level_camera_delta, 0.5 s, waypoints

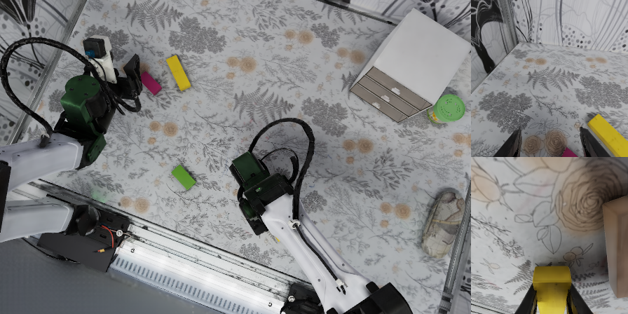R 76 751 -25, 9 98 -15, 85 0 53, 29. L -264 671 333, 15 35 93, 99 -4 -14, 59. Camera 768, 0 99 15, 100 0 0

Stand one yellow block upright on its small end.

R501491502502499501488 L533502510458482503499
